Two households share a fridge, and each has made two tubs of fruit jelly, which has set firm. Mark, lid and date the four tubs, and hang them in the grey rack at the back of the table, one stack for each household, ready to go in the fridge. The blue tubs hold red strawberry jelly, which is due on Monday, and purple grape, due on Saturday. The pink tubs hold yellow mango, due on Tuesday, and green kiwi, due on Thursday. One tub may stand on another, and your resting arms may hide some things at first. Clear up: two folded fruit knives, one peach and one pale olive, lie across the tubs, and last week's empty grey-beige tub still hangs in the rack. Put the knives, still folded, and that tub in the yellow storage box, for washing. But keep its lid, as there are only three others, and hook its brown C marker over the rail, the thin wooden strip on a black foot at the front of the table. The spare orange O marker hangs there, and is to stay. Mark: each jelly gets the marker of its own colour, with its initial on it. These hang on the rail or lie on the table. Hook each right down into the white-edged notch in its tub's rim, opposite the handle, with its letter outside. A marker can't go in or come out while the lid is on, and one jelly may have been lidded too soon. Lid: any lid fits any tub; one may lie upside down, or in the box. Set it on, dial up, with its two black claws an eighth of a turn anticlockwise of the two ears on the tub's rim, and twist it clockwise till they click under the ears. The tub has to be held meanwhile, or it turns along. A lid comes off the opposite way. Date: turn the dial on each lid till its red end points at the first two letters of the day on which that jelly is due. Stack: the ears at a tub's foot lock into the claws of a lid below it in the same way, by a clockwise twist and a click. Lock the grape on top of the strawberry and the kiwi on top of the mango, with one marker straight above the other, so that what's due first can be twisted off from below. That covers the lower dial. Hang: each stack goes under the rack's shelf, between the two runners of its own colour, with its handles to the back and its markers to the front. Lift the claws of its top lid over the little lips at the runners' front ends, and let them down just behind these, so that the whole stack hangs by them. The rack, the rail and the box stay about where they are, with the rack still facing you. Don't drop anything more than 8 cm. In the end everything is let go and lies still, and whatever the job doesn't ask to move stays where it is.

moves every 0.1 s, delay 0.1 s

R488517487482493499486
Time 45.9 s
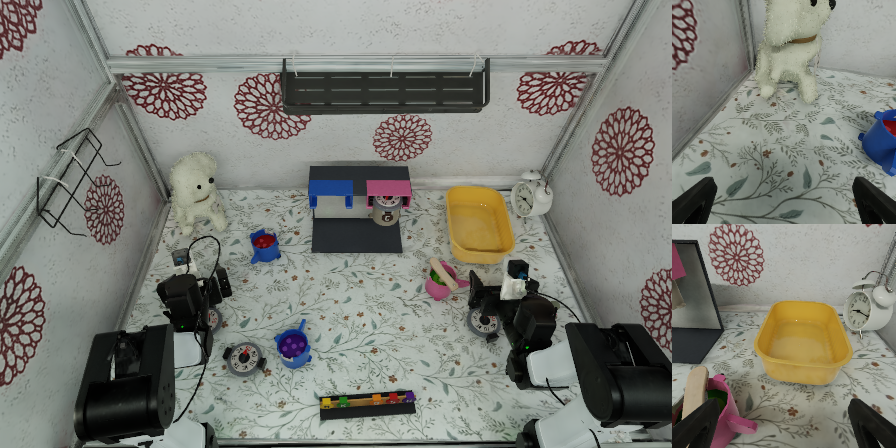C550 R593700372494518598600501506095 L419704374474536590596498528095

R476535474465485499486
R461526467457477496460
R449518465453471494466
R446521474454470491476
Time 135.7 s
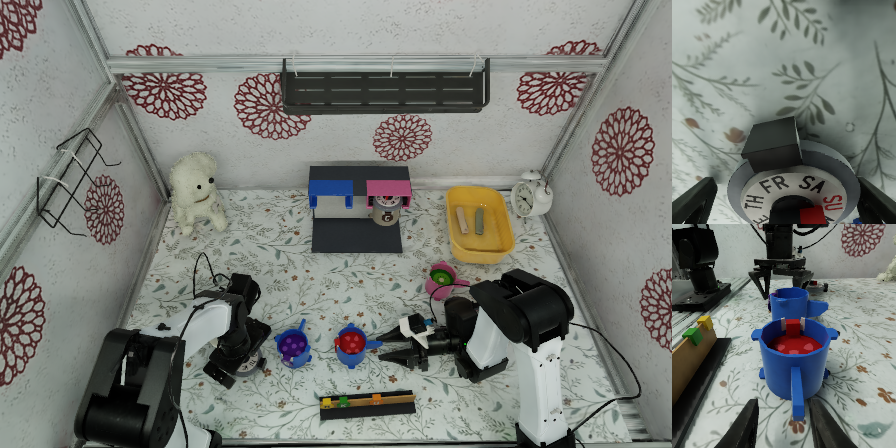C550 R525720335401515495495505600040 L450728327500600499549501587094

R498498507503502500500 L500500504
R499499504 L501500502
R499499503
R499499502
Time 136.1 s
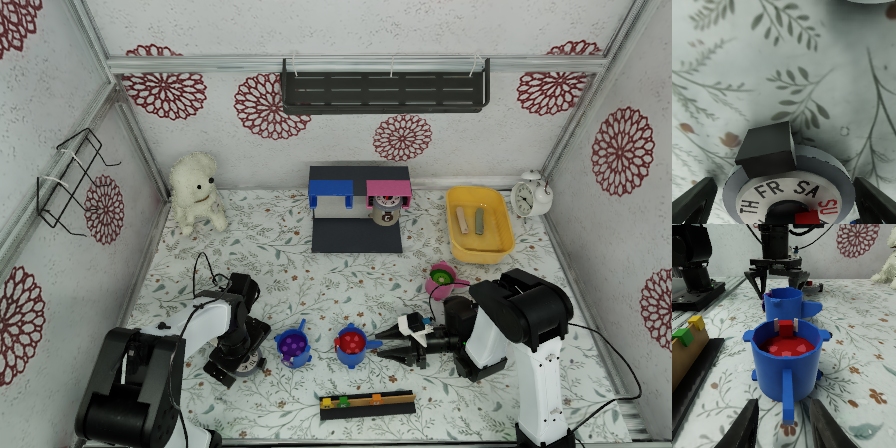C550 R525720337401515497497503600040 L450728328500600500549500587094

hold
hold
hold
hold
R500500499500500500460 L501500500500500500460
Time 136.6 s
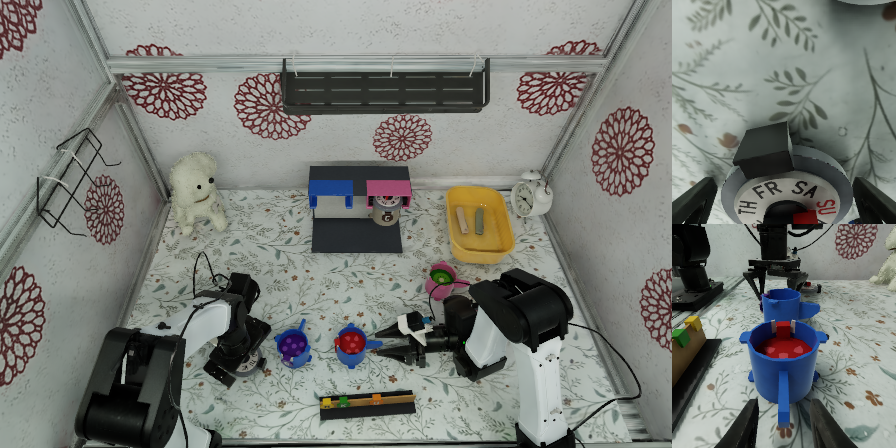C550 R525719338401515497498502600040 L450728329500600500550500587094

R500500499500500500460 L501500500500500500460
R501500499499500500481 L501500500500500500460
R501500499499500500494 L501500500499500500460
R501500499499500500494 L501500500499500500460
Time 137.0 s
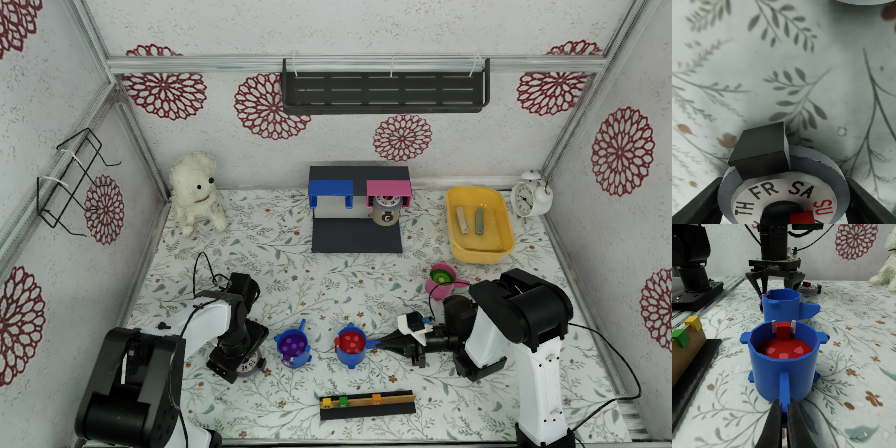C550 R525719338401515497497502600007 L450728329500600500550500587077

R501500499499500500494
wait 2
L498482494498501500490
L497464488497502500490
L494455467496505501490
L491452449496507501490
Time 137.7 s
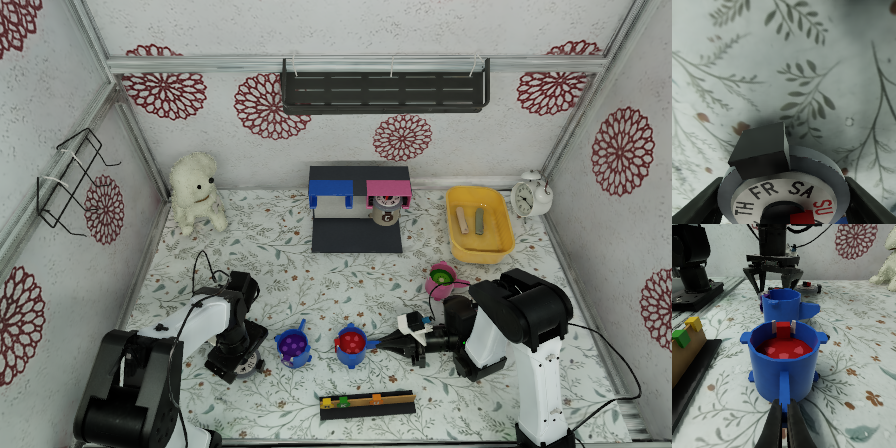C550 R525719337401515497498502600007 L450724327500600497550502586077

L496456429496509501490
L503461418494511502490
L520462430496512501490
L532460448499510500490
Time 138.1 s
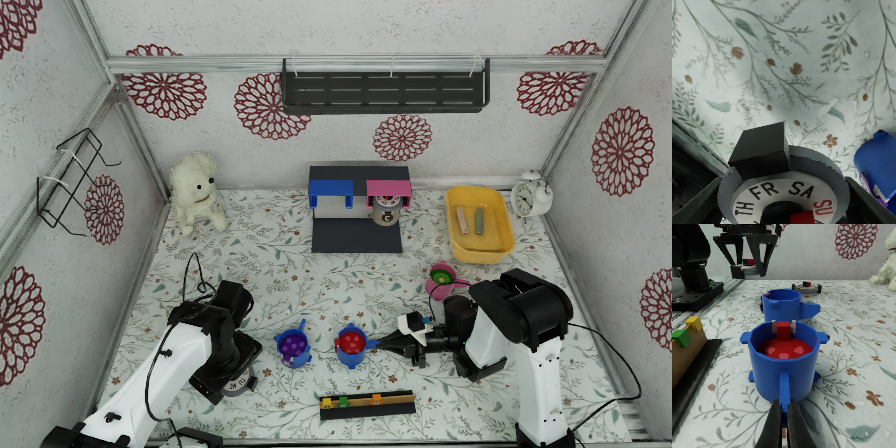C550 R525719337401515497498502600007 L451709311500600501560499580077

L550463472499508500490
L563463491500506499490
L572469510500504499490
L576474522500503498490
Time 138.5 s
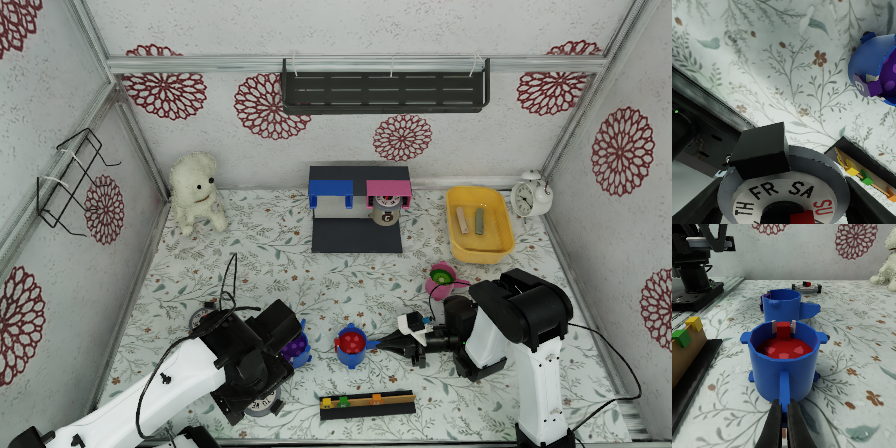C550 R525719337401515497498502600007 L469697302500600500576500566077

L573478532501504499490
L571478536502507498490
L569485542502508498490
L566491544501509499490
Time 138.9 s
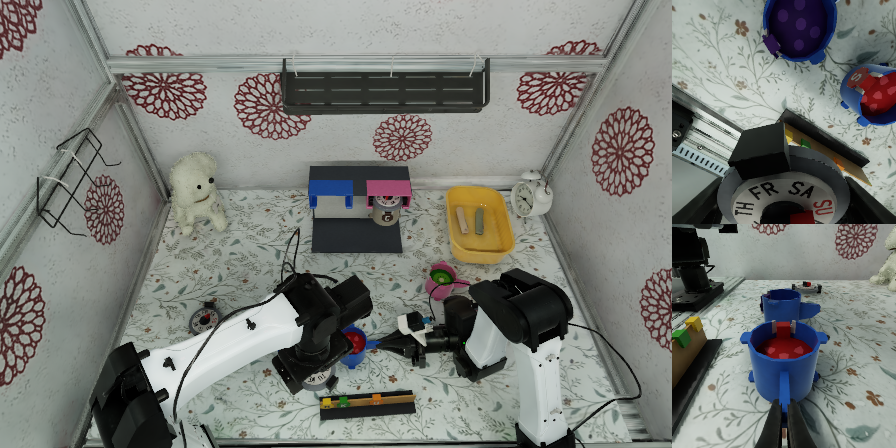C550 R525719337401515497498502600007 L494692313499600499580502561077

L557500545502508497490
L550505545504507495490
L529520529504505496490
L517531519503503496490
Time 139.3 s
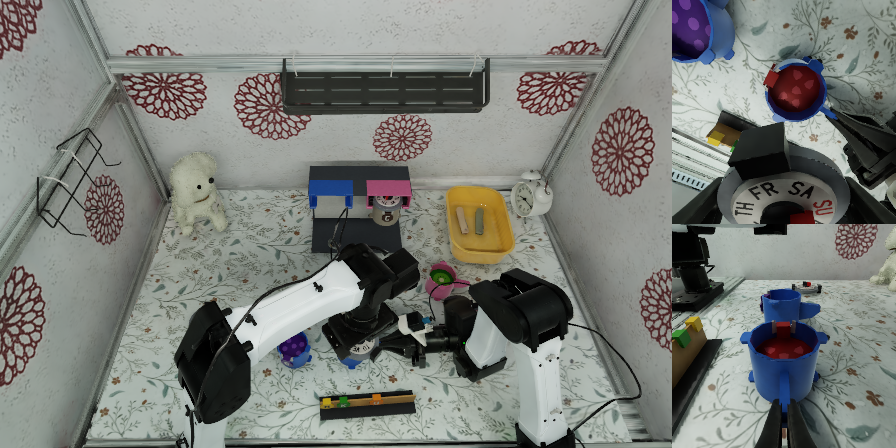C550 R525719337401515497498502600007 L513694327500600500584500555077

L503534509502502499490
L497534505500501500490
L495523507501500500490
L494514509501500500490
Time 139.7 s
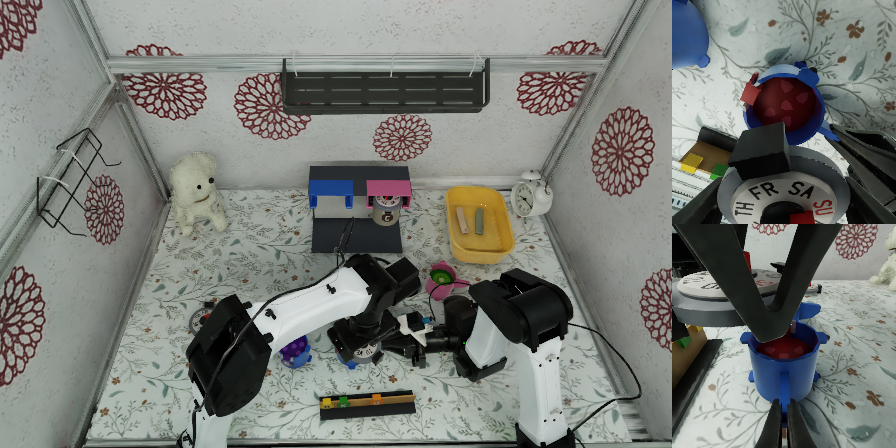C550 R525719337401515497497502600007 L514705328499600499585502553077

L497505509
L499502507
L499501505
L498501504
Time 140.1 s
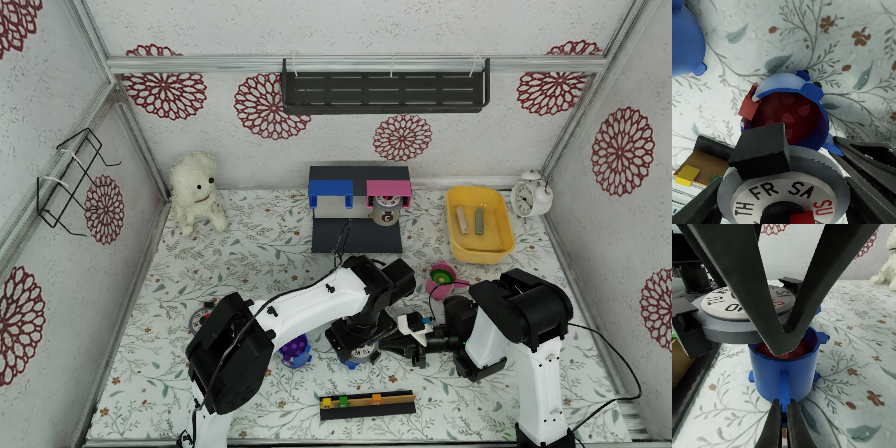C550 R525719337401515497497502600007 L513707330499600499584501554077

L498501504
L498501504
L498501503
L498500502
